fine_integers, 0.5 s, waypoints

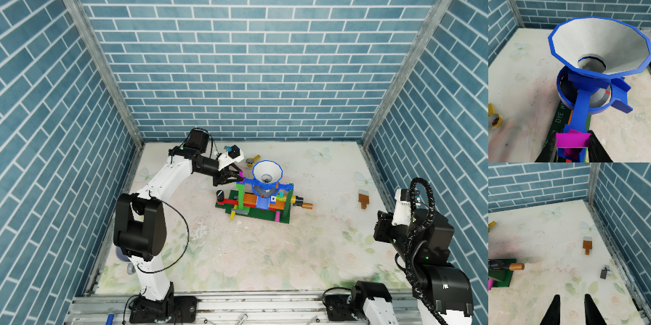R 186 -340 291, 83 -17 -53, -20 -98 1, 23. L 376 68 222, 6 -86 -50, -100 -9 3, 29. Camera -126 62 903, 64 -1 -77, -1 -100 1
18565,-34032,29079,26484,-2585,14727,2325,37600,6817,22247,16681,-15069,9333,2930

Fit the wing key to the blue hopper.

18570,-34031,29072,26484,-2587,14748,2374,37380,6733,21755,13401,-17319,7660,1580
